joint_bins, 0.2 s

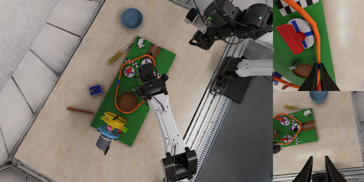R joints -1 62 62 -65 0 11, 242 -307 196, 42 0 -91, -19 -98 -9, 32. L joints -48 132 114 -73 -1 58, 305 -22 61, 1 2 -100, -96 27 -1, 6. Camera 318 72 845, 6 -12 -99, -89 -46 0

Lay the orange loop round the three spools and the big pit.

128 128 128 128 128 128 87 128 128 128 128 128 128 0
